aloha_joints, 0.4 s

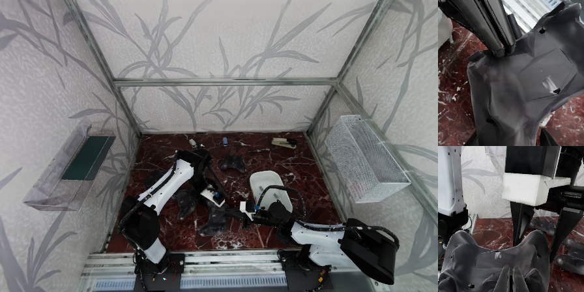R joints 52 74 15 59 -27 -3, 150 22 197, 18 98 -1, 98 -18 4, 2. L joints -29 97 85 -84 31 105, 199 88 175, -35 -40 -85, -74 68 -2, 52. Camera -82 64 912, 62 -2 -79, -2 -100 0
[-0.510, 1.698, 1.481, -1.472, 0.547, 1.826, 0.56, 0.912, 1.299, 0.261, 1.023, -0.480, -0.054, 0.02]

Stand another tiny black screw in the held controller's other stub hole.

[-0.509, 1.698, 1.481, -1.472, 0.553, 1.824, 0.12, 0.914, 1.305, 0.260, 1.027, -0.475, -0.065, 0.18]
